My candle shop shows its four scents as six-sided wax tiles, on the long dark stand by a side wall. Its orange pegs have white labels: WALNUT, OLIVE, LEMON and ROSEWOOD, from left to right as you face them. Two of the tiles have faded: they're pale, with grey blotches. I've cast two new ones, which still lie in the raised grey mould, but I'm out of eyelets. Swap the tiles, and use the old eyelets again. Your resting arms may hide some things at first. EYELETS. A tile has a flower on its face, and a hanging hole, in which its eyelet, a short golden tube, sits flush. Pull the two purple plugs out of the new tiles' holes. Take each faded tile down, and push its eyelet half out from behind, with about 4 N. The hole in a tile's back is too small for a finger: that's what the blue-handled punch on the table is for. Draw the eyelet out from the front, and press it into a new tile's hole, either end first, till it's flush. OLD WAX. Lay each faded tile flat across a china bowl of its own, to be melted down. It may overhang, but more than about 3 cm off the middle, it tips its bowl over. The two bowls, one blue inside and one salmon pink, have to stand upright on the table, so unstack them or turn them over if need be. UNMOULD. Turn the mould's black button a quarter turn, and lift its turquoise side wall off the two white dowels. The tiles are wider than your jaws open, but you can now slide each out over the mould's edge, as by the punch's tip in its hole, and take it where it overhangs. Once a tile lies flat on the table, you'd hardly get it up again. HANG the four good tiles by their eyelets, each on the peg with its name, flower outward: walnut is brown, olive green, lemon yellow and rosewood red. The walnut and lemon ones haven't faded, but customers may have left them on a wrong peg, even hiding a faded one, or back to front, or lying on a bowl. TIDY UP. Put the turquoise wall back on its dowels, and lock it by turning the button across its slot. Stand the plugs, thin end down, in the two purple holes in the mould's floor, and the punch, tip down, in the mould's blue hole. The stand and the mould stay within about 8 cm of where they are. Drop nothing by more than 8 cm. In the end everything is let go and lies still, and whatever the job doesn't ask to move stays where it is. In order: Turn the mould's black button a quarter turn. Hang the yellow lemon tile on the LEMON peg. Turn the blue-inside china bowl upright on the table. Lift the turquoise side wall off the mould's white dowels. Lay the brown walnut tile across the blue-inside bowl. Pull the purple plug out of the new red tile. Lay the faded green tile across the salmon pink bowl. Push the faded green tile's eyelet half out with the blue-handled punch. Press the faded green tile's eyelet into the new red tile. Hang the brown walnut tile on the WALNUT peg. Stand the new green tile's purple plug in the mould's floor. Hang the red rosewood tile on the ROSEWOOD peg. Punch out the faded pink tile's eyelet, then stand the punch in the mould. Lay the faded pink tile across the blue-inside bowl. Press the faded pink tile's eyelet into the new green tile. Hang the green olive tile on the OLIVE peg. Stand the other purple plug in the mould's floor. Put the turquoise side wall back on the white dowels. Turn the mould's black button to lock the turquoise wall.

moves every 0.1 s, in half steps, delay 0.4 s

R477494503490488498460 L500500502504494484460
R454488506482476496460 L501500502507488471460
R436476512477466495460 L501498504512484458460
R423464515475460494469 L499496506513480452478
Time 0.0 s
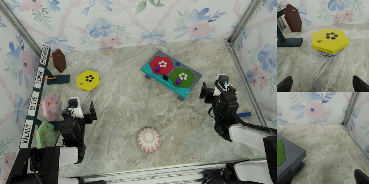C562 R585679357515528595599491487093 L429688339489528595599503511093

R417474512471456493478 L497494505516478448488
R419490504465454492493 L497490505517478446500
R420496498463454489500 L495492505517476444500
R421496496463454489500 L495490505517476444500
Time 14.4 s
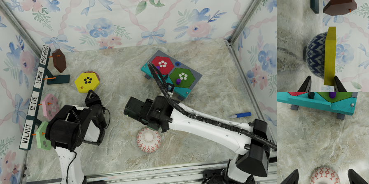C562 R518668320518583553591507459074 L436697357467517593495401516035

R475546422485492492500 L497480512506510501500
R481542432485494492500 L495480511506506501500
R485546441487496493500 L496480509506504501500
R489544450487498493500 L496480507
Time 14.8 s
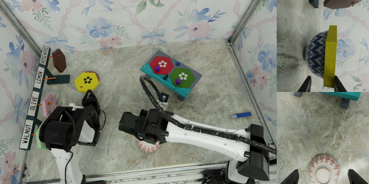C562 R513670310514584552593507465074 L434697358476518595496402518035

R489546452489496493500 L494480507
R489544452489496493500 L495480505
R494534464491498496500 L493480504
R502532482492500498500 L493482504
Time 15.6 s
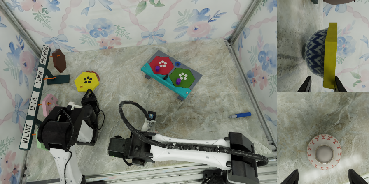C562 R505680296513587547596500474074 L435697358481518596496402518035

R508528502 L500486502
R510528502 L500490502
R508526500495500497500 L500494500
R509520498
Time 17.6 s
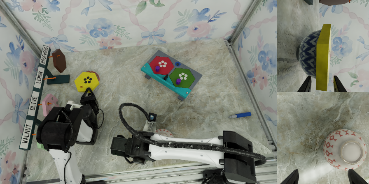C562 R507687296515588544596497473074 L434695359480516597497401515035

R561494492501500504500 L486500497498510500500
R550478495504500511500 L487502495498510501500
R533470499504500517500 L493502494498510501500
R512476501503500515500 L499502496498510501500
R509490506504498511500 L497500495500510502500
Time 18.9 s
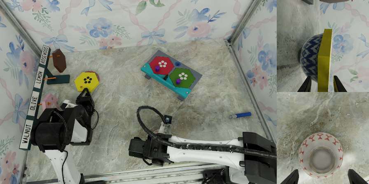C562 R523690295518588544596494472074 L431695359489517598497401516035

R495484505502498509500 L497502512
R495486503502498509500 L498506508
R495492503 L498510501
L498510501
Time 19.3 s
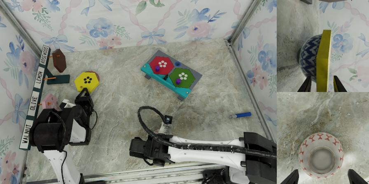C562 R522690295517588544596495472074 L430695359490516598497401516035

L498510501
L496510501
L496508501
L498506501
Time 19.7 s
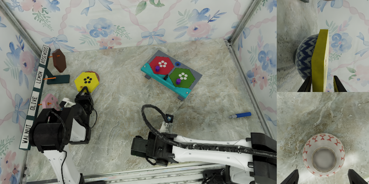C562 R522688295513589545596499473074 L430694360491515599498401515035

L500504502
hold
hold
hold
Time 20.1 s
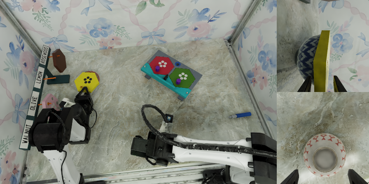C562 R521688295513589545596500473074 L430694360491516598498401516035

hold
R505514505503500497500 L500502498500500500466
R506524508 L500502498500500500466
R506524510 L500500500500500500485
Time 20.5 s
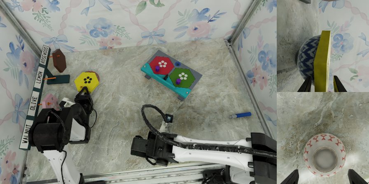C562 R521688295513589545596500473074 L430695361491516598498401516035

R503522513 L500510498499500498486
R499518514 L500510498497500497486
R499518514 L500510498
R499518512 L500510498
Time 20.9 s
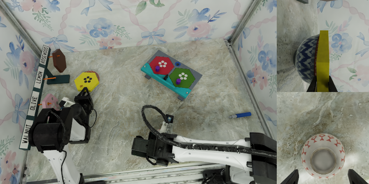C562 R523690295514588545596499473074 L430694361491515599499401515015

R497518512 L500510498
R499518512 L500510498
R497514512 L500510498
R498508510 L500510498
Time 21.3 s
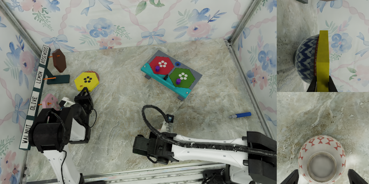C562 R523693297514588544596499473074 L430694361491515599499401515015

R496504507 L500510498
R499502506 L500508498
R499502504 L500508498
R501502504 L500508498
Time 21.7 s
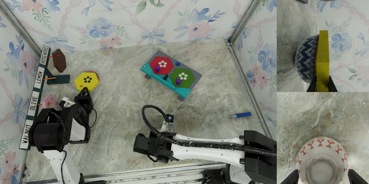C562 R523695298514589544596499473074 L430694361491515599499401515015

L500508498
L500508498
L500508498
L500508498
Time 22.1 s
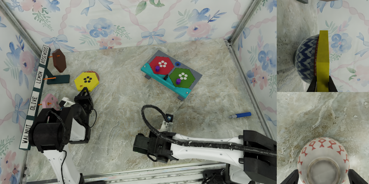C562 R523696298513588545596499473074 L430694361491515599498401514015

L500508498
L500508498
L500508498
L500508498
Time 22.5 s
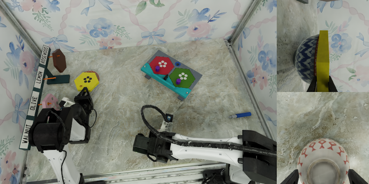C562 R523696299514588546596499473074 L430694361491515599498401514015

L500508498
L500508498
L500506498
L500504498
L500504498
L500504498
L500504498
hold
L500504498
hold
L500504498
hold
R500500500500500500460 L500492498
R500500500500500498460 L502480499
R500500500500500500460 L500464498
R500500500500500500460 L500450498
R500500500500500500460 L507424496505502505490
R500500500500500498460 L514402491510504511490
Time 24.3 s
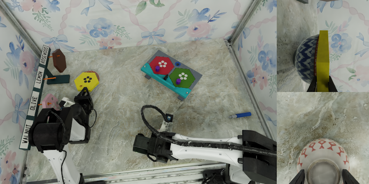C562 R523696299514588546596499473053 L430694361491515599498401515015

L513402495516504510490
L515392495519512523490
L516378500523520534490
L510372500521528544490
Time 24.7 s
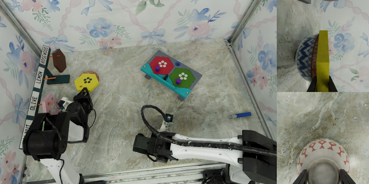C562 R523696299514588546596499473049 L430692359492522597498402522015

L503366507518534547490
L489368514517534551490
L484370523514534553490
L483372527513536552490
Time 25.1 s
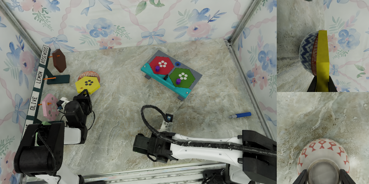C562 R523696299514588546596499473049 L432690355497530595505405531015

L482374527512536554490
L480376524512536554490
L478376524512538554490
L476376525512538556490
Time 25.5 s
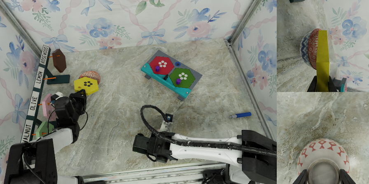C562 R523696299514588546596498473049 L430686353506541591526411538015

L472376524512538556490
L471378526511538558490
L469382526511538558490
L468388532511538558490
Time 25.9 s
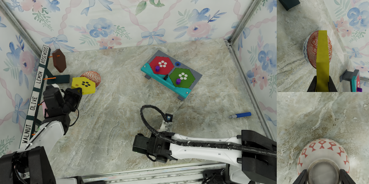C562 R523696299514588546596498473049 L426682353513553583546422543015

L465398535510538556490
L465410537510538556490
L462414538509538558490
L459424542513536560490
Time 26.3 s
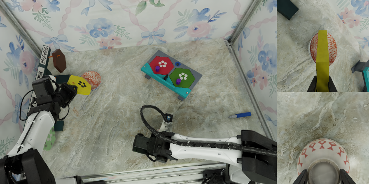C562 R523696299514588546596498473049 L422677353516566574566438541015

L455434545512536562490
L451454552514536563490
L449466560516536563490
L443468561522532556490
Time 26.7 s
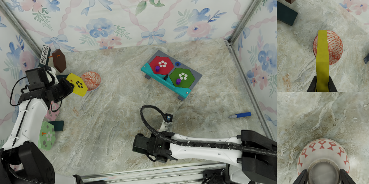C562 R523696299514587546596498473049 L420674354517576563583454533015

L441460560526526547490
L440442564532520540490
L446426565537514533490
L447426562538508529490
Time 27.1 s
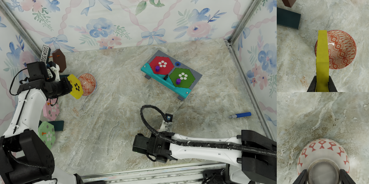C562 R523696299514587546596498473049 L416680355512585552594474521015

L447428560537506525490
L447430560538504523490
L447432560538502523490
L449434560536502523490
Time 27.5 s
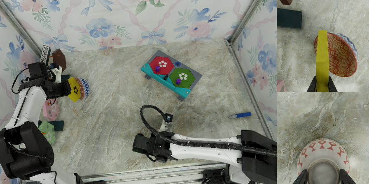C562 R523696299514587546596498473049 L412685355511587548598481512015

L450438558536502523490
L450440558534502522490
L452440557534502522490
L456440556532502522490
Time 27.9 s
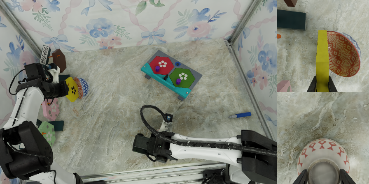C562 R523696299514587546596498473049 L409685355511586549598482510015

L461438555531502524490
L463436555531502524490
L465434553531502524490
L465434553532500522490
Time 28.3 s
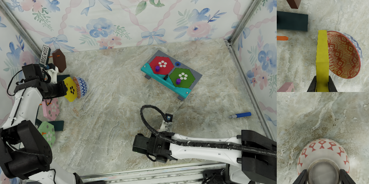C562 R523696299514587546596498473049 L408685355511586550598482510015

L467436552530500519490
L473442545527500517490
L483450539524500512490
L493458531521502507490
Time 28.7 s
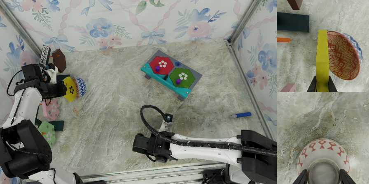C562 R523696299514587546596498473049 L407685356510585551598483509015

L497466522516502504490
L501472515512502503490
L502478509508500500490
L505482505506500499490
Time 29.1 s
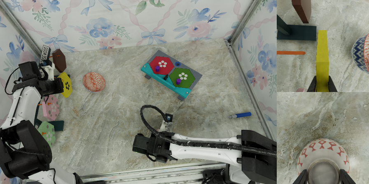C562 R523696299514587546596498473049 L403682360503583556599490509015

L506486501
L506488499
L506492499
L506500499
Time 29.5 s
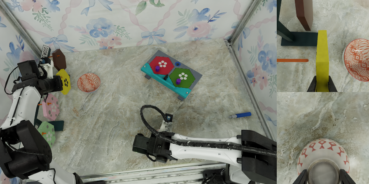C562 R523696299514587546596498473049 L402680362502580560599491508015

L504504499
L504506499
L504506499
L502506499
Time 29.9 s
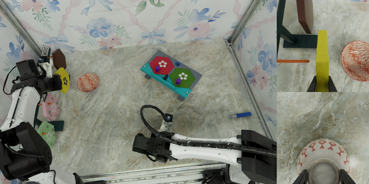C562 R523696299514587546596498473049 L402677362502579562599492508015

L500506498
L500506498
L502506499
R500488498 L497510497
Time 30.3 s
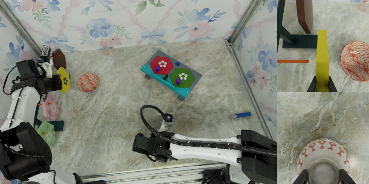C562 R523696299514587546596498473049 L402677362502579562599491508015

R500476498 L492512498500502500490
R498466500 L488516499
R493456503 L484520498
R485442505502500509490 L480524497502502500490
R482430506503500513490 L476530497
R478414513506500520490 L482530496
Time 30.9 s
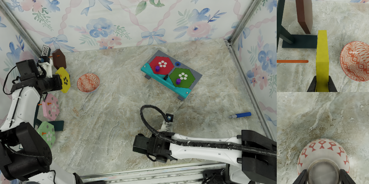C562 R525695299517587545596495473049 L402677363503578562599491508015

R477404519508500528490 L489528495
R472416532510498543490 L493528496
R467434546514498555490 L493530494
R460456556516496563490 L493530494494502501490
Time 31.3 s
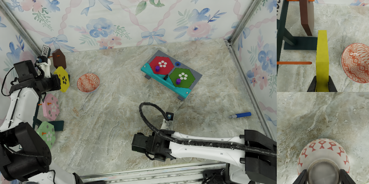C562 R525690298520587544596492473049 L400677363503577564599490508015

R451472559517494568490 L493532494494502501490
R439472560518492572490 L493530494494502501490
R426464563521492577490 L495526495
R417452567524490582490 L497518497
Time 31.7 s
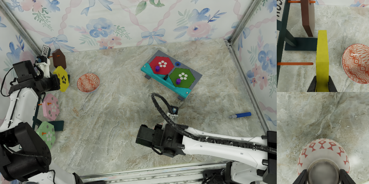C562 R525682302508588547596506472049 L400677363503576565599490507015

R414446570526490584490 L500506500
R413438572528490584490
R411430572531490587490
R409422573533490590490
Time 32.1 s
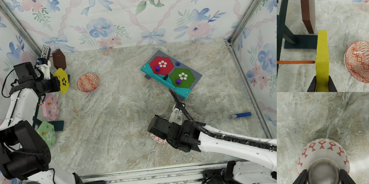C562 R525685309490587549592526471049 L399680362503578563599491507015

R411412574534490590490
R410400578538492593490
R415402575538490591490
R418404569537490587490
